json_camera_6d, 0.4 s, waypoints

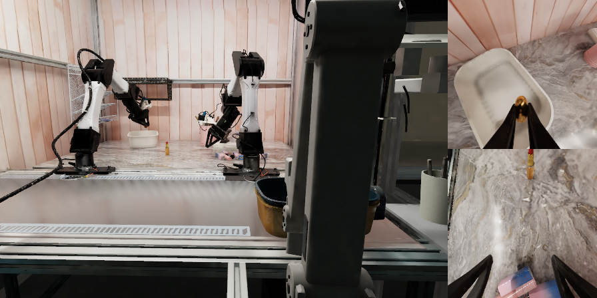R -65 -24 1269, -59 79 16, 13 -10 99, 94. L -432 -139 1536, 27 58 77, 92 7 -38, 19. Camera 278, 0 -98 -19
{"right": {"position": [-0.065, -0.024, 1.269], "rotation": [-0.799, -0.600, 0.043, 0.129, -0.102, 0.986], "gripper": 0.094}, "left": {"position": [-0.432, -0.139, 1.536], "rotation": [0.278, -0.811, 0.515, 0.922, 0.074, -0.380], "gripper": 0.019}}

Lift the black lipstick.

{"right": {"position": [0.002, -0.046, 1.266], "rotation": [-0.907, -0.417, -0.065, 0.031, -0.219, 0.975], "gripper": 0.094}, "left": {"position": [-0.455, -0.088, 1.570], "rotation": [0.075, -0.661, 0.746, 0.996, 0.014, -0.088], "gripper": 0.000}}
